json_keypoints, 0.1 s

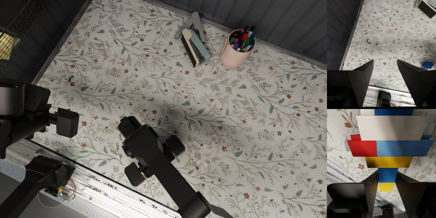R 157 18 31, -12 -21 -97, 86 -51 1, 28. L 178 335 180, 52 10 -85, 17 -99 -1, 54. Camera 152 4 743, 25 11 -96, 41 -91 0
{"right": {"points": [171.5, 44.0, 147.3, 136.8, 30.6, 30.8, 178.2, 6.0, 31.2]}, "left": {"points": [115.6, 323.1, 282.5, 183.6, 298.3, 180.0, 171.4, 370.8, 180.7]}}

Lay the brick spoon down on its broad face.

{"right": {"points": [171.4, 43.1, 141.1, 148.8, 23.6, 24.4, 166.0, 13.4, 24.5]}, "left": {"points": [115.8, 323.0, 282.7, 183.7, 298.0, 180.1, 171.3, 371.1, 180.8]}}
